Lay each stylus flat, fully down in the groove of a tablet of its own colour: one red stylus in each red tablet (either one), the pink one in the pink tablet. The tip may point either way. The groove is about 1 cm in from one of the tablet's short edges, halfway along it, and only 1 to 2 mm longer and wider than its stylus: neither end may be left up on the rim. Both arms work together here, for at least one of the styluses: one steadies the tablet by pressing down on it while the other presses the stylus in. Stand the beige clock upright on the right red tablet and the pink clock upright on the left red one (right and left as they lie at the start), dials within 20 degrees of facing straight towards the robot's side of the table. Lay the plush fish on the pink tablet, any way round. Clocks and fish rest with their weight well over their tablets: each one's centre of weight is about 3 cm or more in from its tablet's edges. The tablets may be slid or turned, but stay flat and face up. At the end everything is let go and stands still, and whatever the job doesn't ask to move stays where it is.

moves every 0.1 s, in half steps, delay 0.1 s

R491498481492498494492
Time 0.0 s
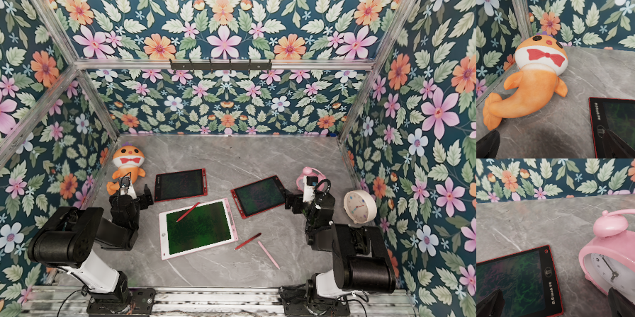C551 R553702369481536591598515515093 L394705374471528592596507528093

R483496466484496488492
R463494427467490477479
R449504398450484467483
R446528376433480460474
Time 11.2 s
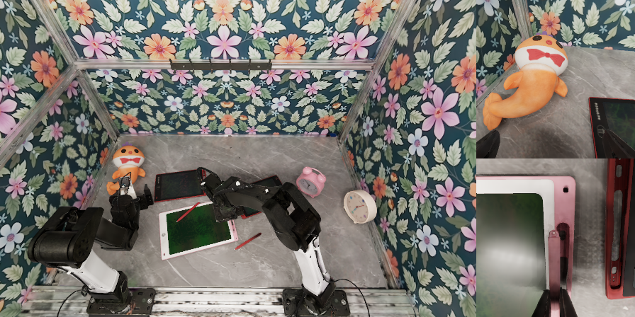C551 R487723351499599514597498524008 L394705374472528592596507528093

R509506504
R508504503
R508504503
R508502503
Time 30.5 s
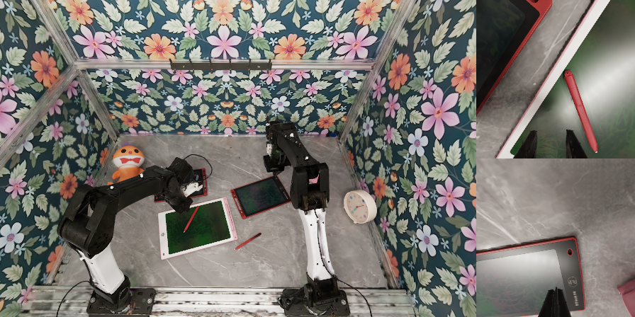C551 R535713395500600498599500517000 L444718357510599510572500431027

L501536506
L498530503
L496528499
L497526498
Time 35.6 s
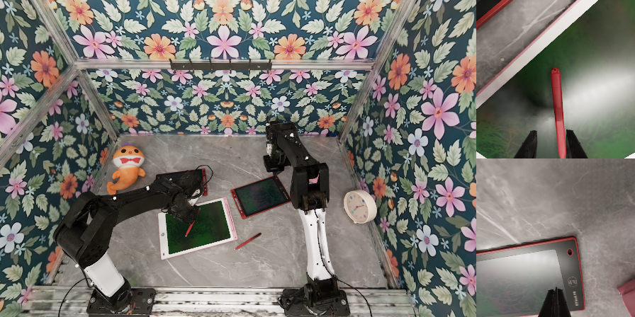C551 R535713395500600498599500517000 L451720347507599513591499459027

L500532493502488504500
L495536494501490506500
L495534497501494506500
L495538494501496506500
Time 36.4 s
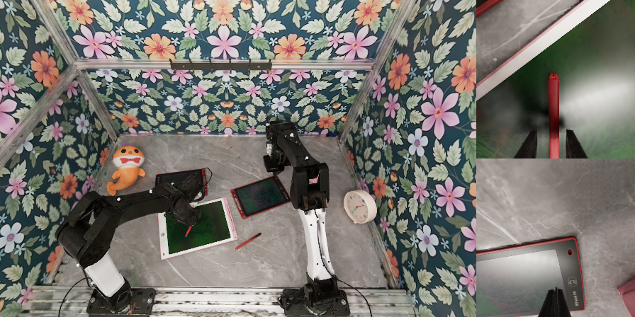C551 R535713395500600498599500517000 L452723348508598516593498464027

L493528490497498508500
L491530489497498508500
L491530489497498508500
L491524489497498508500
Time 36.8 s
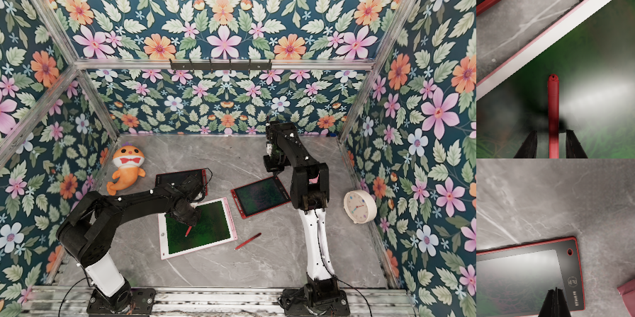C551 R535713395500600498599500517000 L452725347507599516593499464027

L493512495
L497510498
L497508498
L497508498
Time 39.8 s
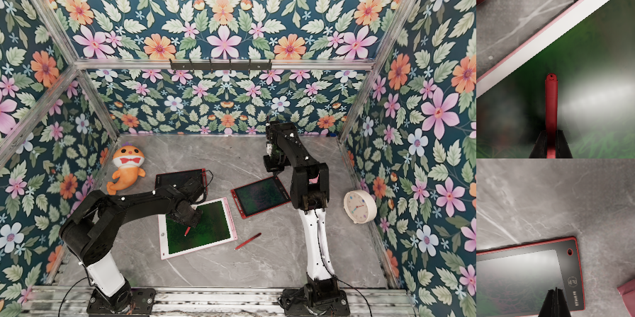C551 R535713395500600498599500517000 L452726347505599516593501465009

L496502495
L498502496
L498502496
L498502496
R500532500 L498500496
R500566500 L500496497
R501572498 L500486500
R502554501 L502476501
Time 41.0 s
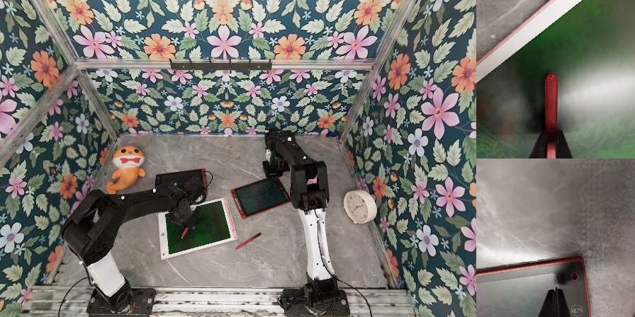C551 R535723395500600499599500517000 L450724344500600509594503466009

R502526494 L639440584519448484500
R503526490 L643454586519438484500
R503524490 L636468584518430485500
R504522488 L635472583518428485500
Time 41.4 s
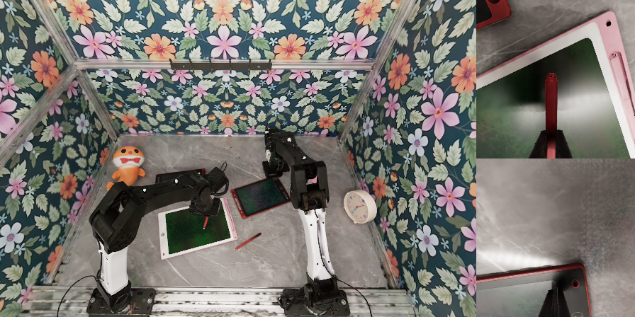C551 R535724396500600500599500517000 L473720355501599511599501489009

R503520490 L636478584519426487500
R503520490 L636484581519426487500
R503518490 L612488570519434487500
R503514492 L586488556515442489500
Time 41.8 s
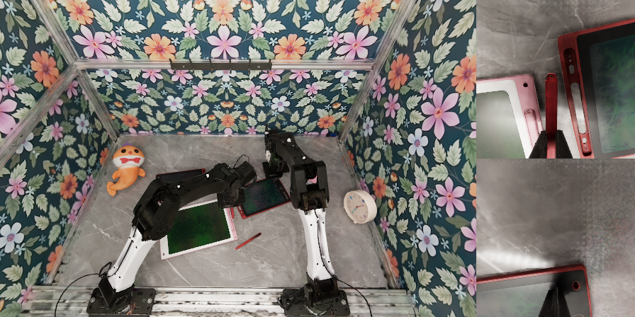C551 R535725395500600500599500517000 L493723365500599515599498517009

R502512494 L542478537513460492500
R501508498 L522466531513474492500
R501506498 L508464520512486494500
R501506498 L511464522515492493500
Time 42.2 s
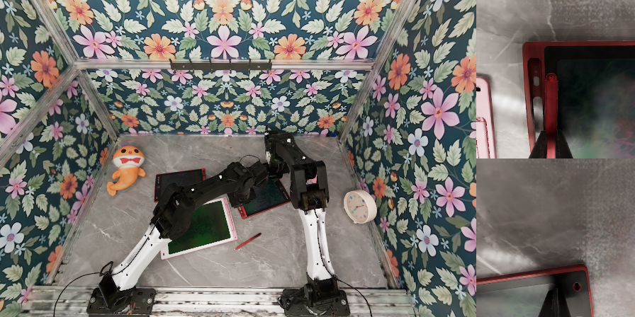C551 R535725395500600499599500517000 L499726368497599515594498535009

R501506498 L514464525516494492500
R501506498 L516464526516496492500
R501506498 L517464524514498490500
R501506498 L518464523512498489500
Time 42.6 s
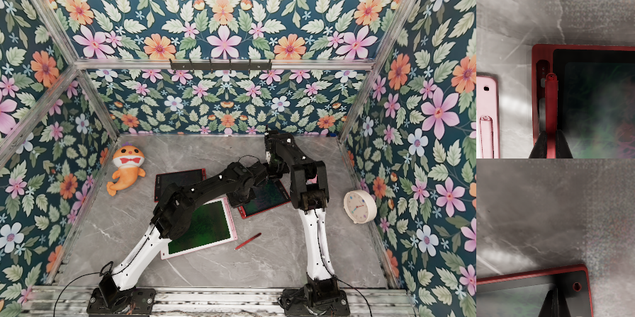C551 R535726395500600499599500517000 L499726368496599516593498537009

R501506498 L515470518509500491500
R501506498 L511474512507500493500
R501506498 L507478507505500496500
R501506498 L503482502
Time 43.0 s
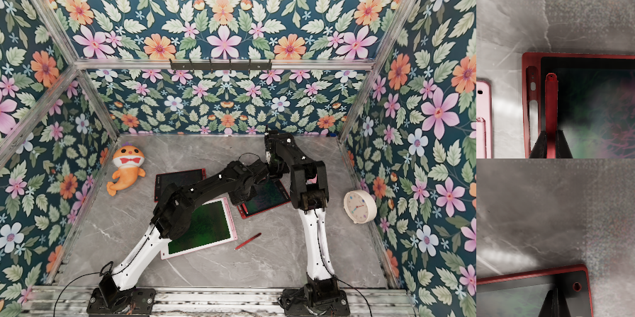C551 R535726395500600499599500517000 L500724370498598520593494537009

R501506498 L502484501
R501506498 L500488500
R501506498 L501494498
R501506498
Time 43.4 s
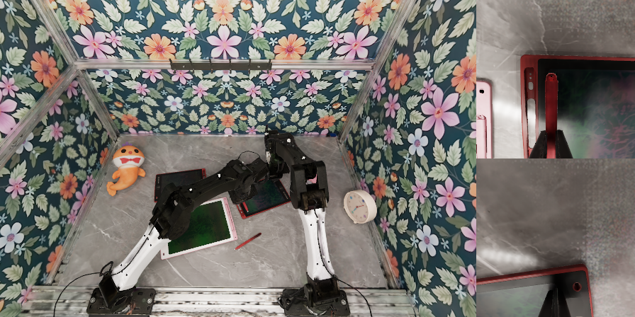C551 R535726395500600499599500517000 L501721371499598522593492537009

R501506498 L498502496
R501506498 L498504496
R501506498 L498504496
R501506498 L500504497
R501506498 L500504497
R501506498 L500504497
R501506498 L498504499
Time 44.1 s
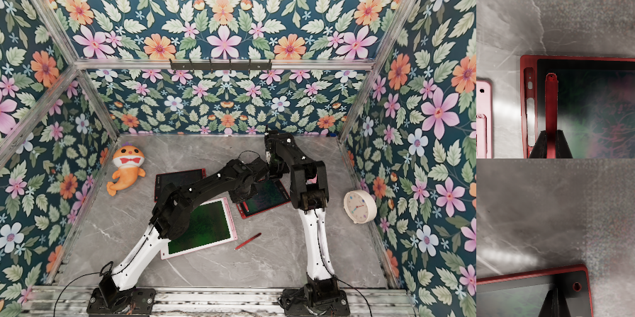C551 R535726395500600499599500517000 L501721371499598522593492537009

R501506498
R501506498
R501506498 L495506497500502500500
R501506498 L489508495
R501506498 L481510492
R501506498 L485508497
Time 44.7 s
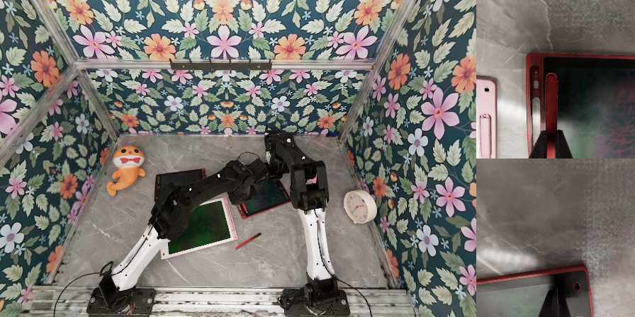C551 R535726395500600499599500517000 L499723369497598520593495537009

R501506498 L493502503
R501506498 L494502505
R501506498 L492508504
R501506498 L490510500
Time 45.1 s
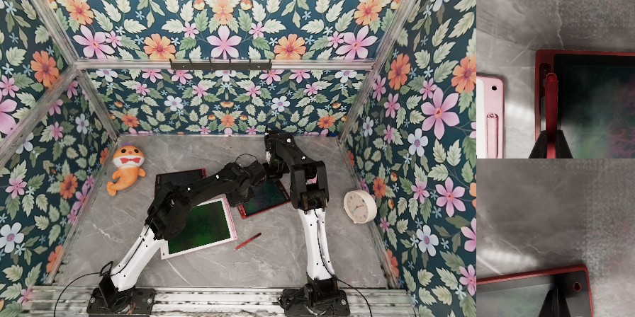C551 R535726395500600499599500517000 L498723368498598521593494537009

R501506498 L493512503
R501506498 L497508505
R501506498 L495508507
R501506498 L495504507
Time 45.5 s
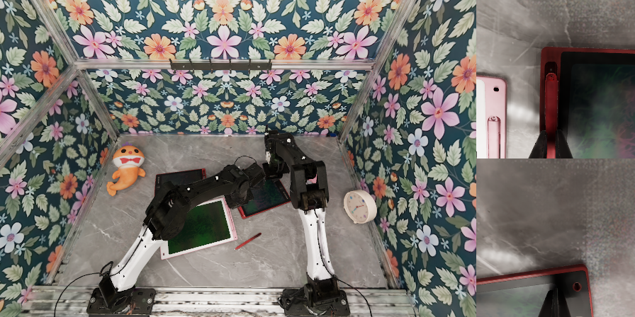C551 R535726395500600499599500517000 L497725368498598521593494537009

R501506498 L497502505
R501506498 L495502507
R501506498 L495502504
R501506498 L495502504
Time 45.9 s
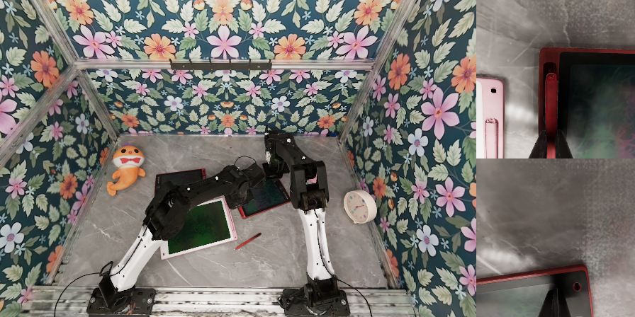C551 R535726395500600499599500517000 L497726368499598521593493537009

R501506498 L495502504
R501506498 L495502504
R501506498 L495502504
R501506498 L495502504
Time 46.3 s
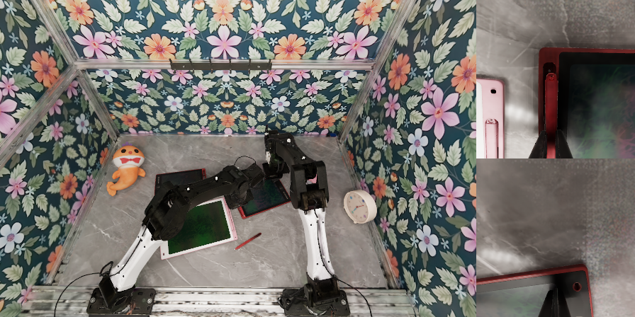C551 R535726395500600499599500517000 L497726368499598522593493536009

R501506498 L496502502
R501506498
R501506498
R501506498
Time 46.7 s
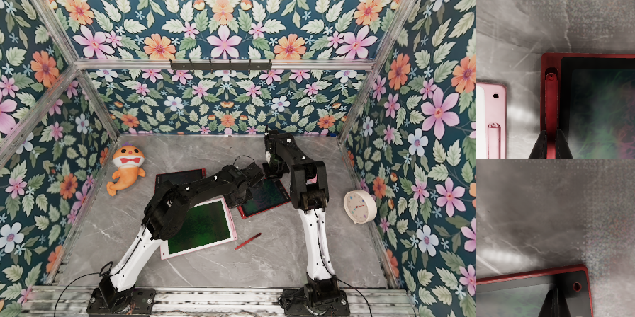C551 R535726395500600499599500517000 L496726369499598522593493536009

R501506498
R501506498
R501504498
R501506498 L500502500
R501506498
R501506498
R501506498
R501506498 L499504502
R501504498
R501506498 L499504502
R501506498
R501506498
R501506498
R501506498
R501506498
R501506498
R501506498
R501506498
R501506498
R501506498
R501506498
R501506498
R501504498
R501506498 L502502501500500500514
R501506498 L502502501500500500508
R501506498
R501506498
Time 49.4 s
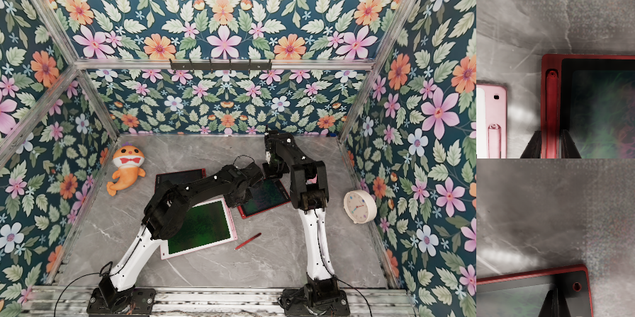C551 R535726395500600499599500517000 L496726369499598522593493536018

R501506498
R501506498
R501506498
R501504498
R501506498
R501506498 L502496501
R501506498 L500490500
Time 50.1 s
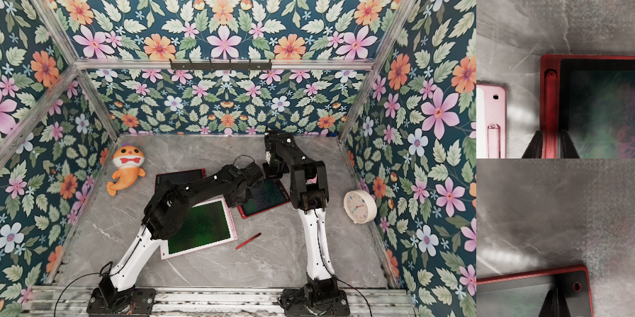C551 R535726395500600499599500517000 L497725369500598522593492536017

R501506498 L500488493
R500508500 L500488483
R500510500 L504494473498500503483
R499512502 L507496466499500502483
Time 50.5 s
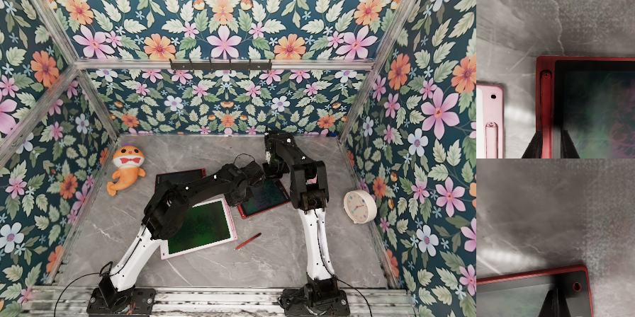C551 R535726395500600499599500517000 L497724370501597522593491536011

R499512502 L505498469499500502495
R499512502 L505502469
R498512499 L503500478
R498512499 L502506480
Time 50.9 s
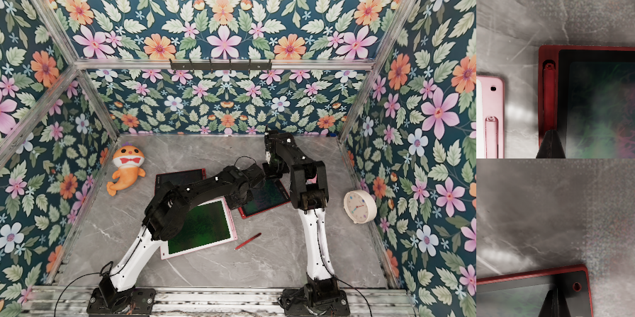C551 R535726395500600498599500517000 L497725368499598522593493536000

R500512497 L502510480
R500512497 L502514480
R500512497 L502514484
R500512497 L499516487
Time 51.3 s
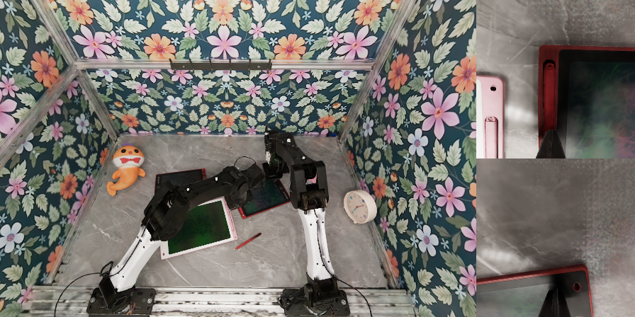C551 R535726395500600498599500517000 L497725368500597522593492536000

R500512497 L499516492
R500512497 L497516493
R500512497 L496516495
R500512497 L498514496
R500512497 L498514496
R500512497 L498514496
R500512497 L499514494
R500512497 L498514496
R500512497 L499514494
R500512497 L499514494
R500512497 L499514494
R500512497 L498514496
R500512497 L498514496
R500512497 L499514494
R500512497 L498514496
R500512497 L498514496
R500512497 L498514496
R500512497 L500510497
R500512497 L500506497
R500512497 L501498498
R500512497 L503490500
R500508500 L506470492
R500504500 L509450484
R500504500 L506452485
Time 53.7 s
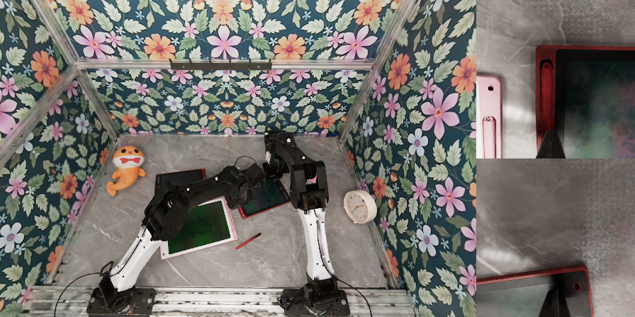C551 R535726395500600498599500517000 L498724368500598522593491536000

R499496502 L503444478499498502524
R499490504 L502442472499498502524
R498488506 L505436472500498500517
R498478506 L508440479
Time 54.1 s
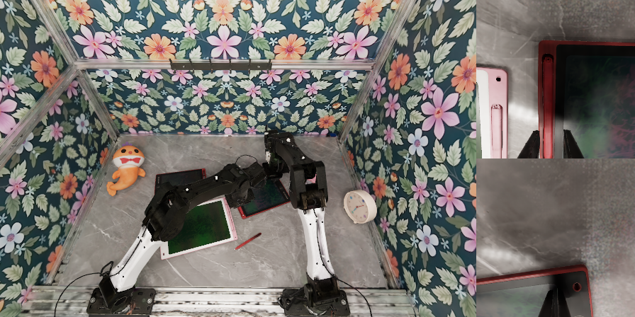C551 R535725395500600497599500517000 L498722365499598520593494536022

R498470506 L505444486
R498464506 L503446492505498496500
R498460506 L503448495505498496500
R499454504507500500500 L503448495505498496500
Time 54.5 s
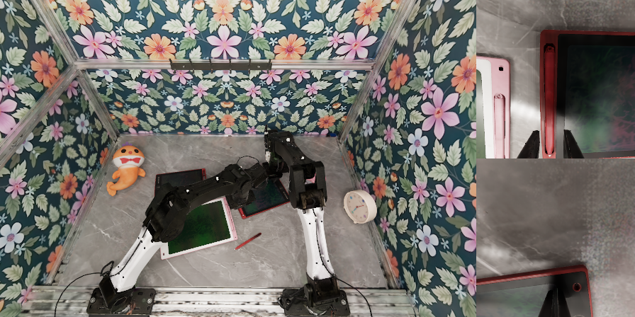C551 R535725395501600496599500517000 L498721364498598519593495536022

R498448503507500500500 L503448495505498496500
R498442503507500500500 L505450496506498495500
R498442503509498501500 L506458499506500495500
R495444507509498501500 L503474502
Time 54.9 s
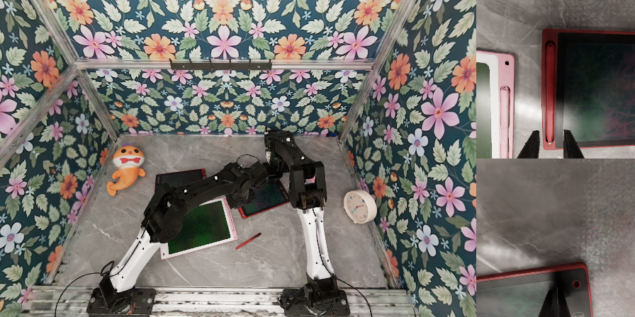C551 R535725394501600494599500517000 L499717363499598520593493536022

R495448507509500501500 L499496504
R495448507509500501500 L496510502
R496448509510500503500 L496512502
R496448509510498503500 L496512502
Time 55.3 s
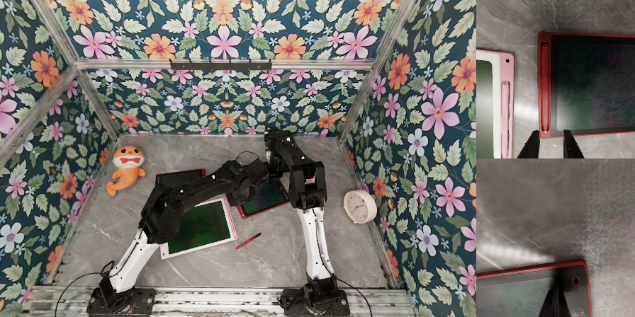C551 R535724394501600494599500517000 L500713364501598522593491536022

R496452509510500503500 L496512502
R496454509510500503500 L496512502
R497460508509500501500 L497512500
R498474506507500500500 L497512500
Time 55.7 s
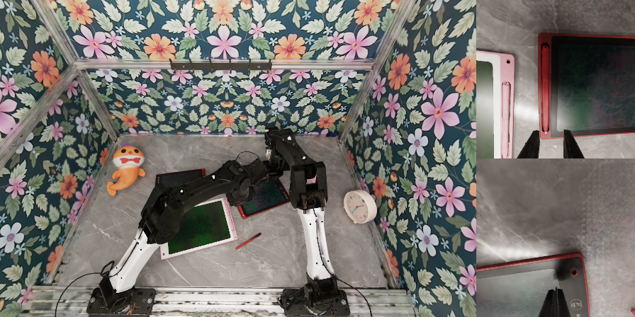C551 R535721395500600496599500517000 L499713364501597522593491536022

R499492502 L497512498
R500506497 L497512498
R500512497 L497512498
R501512498 L497510498
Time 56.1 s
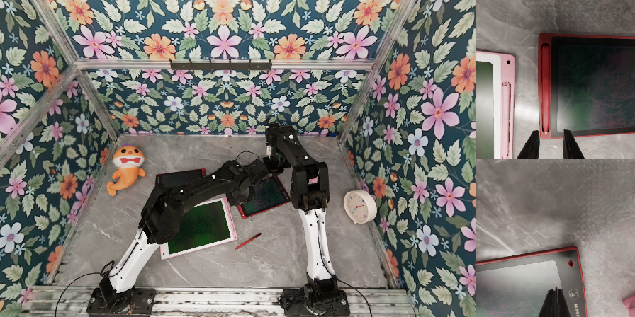C551 R535717396500600499599500517000 L499713364501597522593491536022

R500512497 L497510498
R500510497 L497510498
R501510498 L497510498
R502508501 L498506499
R502506501
R499504502
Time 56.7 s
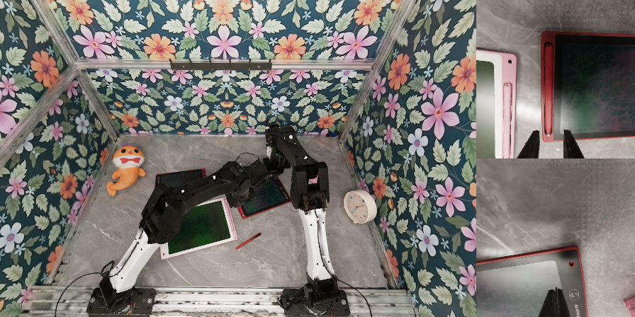C551 R535718395500600499599500517000 L499715363500598521593493536022

hold
L502496501
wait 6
R500516500 L502508497498500503491
R502530501 L503518495493502507491
R500540500 L505534493490502510480
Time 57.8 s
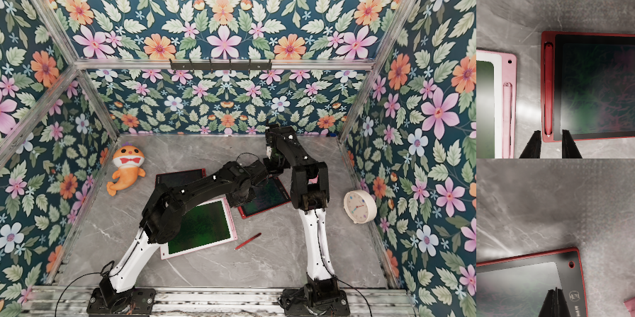C551 R535718396500600499599500517000 L499715364499598521593493536017

R501542498 L501542488486504512485
R500534500 L496536485486504512500
R501534498 L498526486490504507500
R501536498 L501516488495502504500
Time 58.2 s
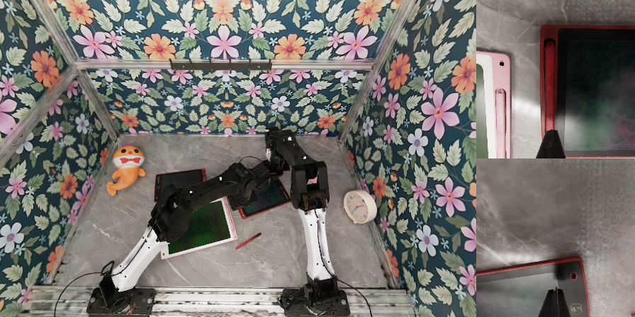C551 R535722396500600500599500517000 L499722363493598517594500535000

R501532496 L504508491
R501528496 L504512491
R501526496 L504518491
R502524494 L503518492
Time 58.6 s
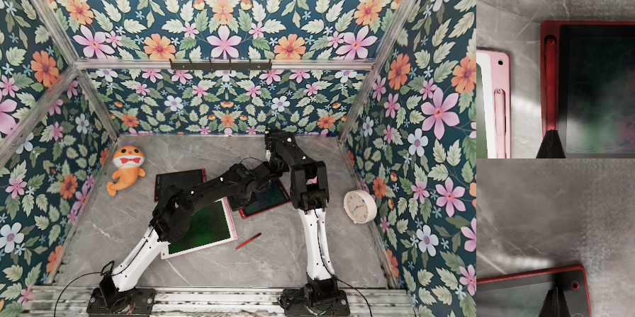C551 R535724396500600500599500517000 L499722363493598516594501535000

R500522493 L503524492
R501520491 L503528492
R501518491 L501528491
R503518492 L501526491
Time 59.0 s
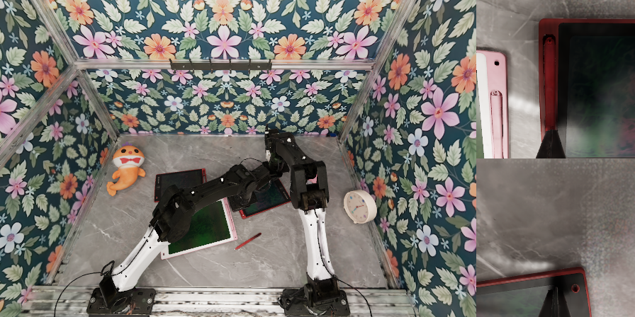C551 R535725396500600501599500517000 L499724363493598516594501535000

R501518491 L503520492
R501516491 L503514495
R502512494 L502514494
R502512494 L503514492
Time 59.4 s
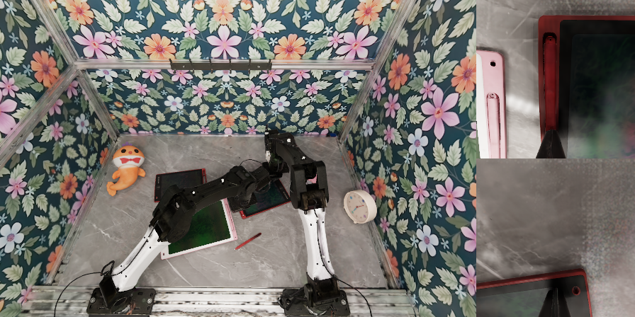C551 R535725396500600500599500517000 L499725363493598516594501535000

R502512494 L503514492
R502512494 L500512493
R502512494 L500512493
R502510494 L500512493
R502510494 L500510493
R502510494 L500510493
R502510494 L500510493
R500510493 L500510493
R502510494 L500510493
R502510494 L500510493
R502510494 L499510494
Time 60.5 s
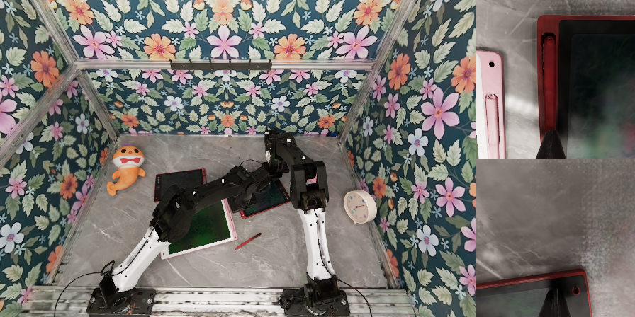C551 R535726396500600500599500517000 L499725363492598517594501535000

R500510493 L499508494
R502510494 L499510494
R502510494 L499510494
R502510494 L499508494
R502510494 L499508494
R502510494 L499508494
R502510494 L499508494
R502510494 L500510497
R500510493 L497510500
R500510493 L498510503
R502510494 L497510505
R502512494 L497510508
R502510494 L496510509
R502510494 L495510514
R502510494 L494510515
